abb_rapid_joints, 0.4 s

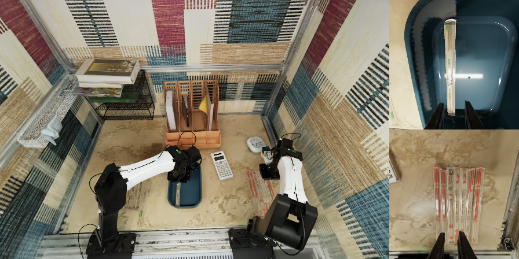R joints -25 77 60 -65 -4 -24, 233 -398 127, 15 1 -99, 0 -100 -1, 18. L joints -54 113 93 -69 -7 -52, 246 12 92, 8 6 -100, -2 -100 -6, 24. Camera -112 -59 915, 63 -1 -77, -3 -100 -1
T_ROB_R: MoveAbsJ [-24.5,77.0,60.3,-64.5,-4.2,-24.5], vmax, fine, tool0;
T_ROB_R: g_MoveTo 18.4;
T_ROB_L: MoveAbsJ [-53.6,113.4,93.5,-68.8,-6.7,-51.6], vmax, fine, tool0;
T_ROB_L: g_MoveTo 24.5;

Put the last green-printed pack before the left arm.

T_ROB_R: g_MoveTo 17.9;
T_ROB_L: MoveAbsJ [-54.9,105.1,75.8,-54.1,-9.0,-52.6], vmax, fine, tool0;
T_ROB_L: g_MoveTo 18.0;
